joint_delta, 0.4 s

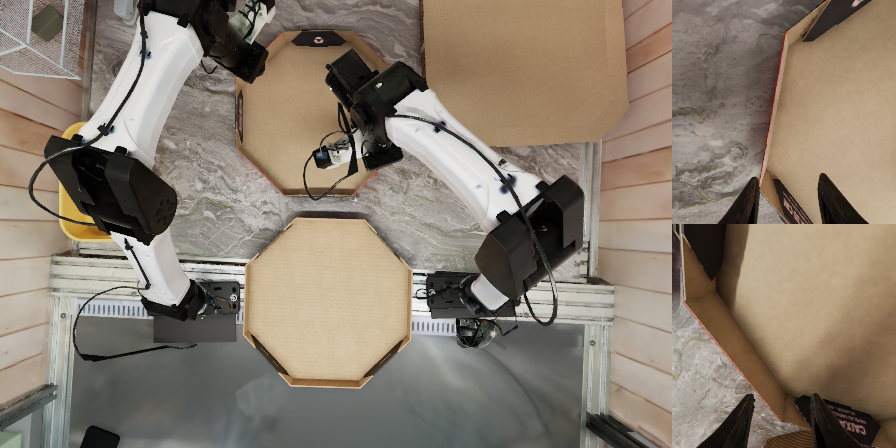R joints 36 115 92 -70 1 -71, 296 -90 73, -5 -4 -100, 95 30 -6, 44. L joints -17 130 117 -64 3 17, 474 150 84, 21 -11 -97, -57 -82 -3, 42. Camera 139 -13 739, 2 0 -100, -3 -100 0

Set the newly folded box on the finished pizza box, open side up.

R513410359581503337499 L516579605496547582502
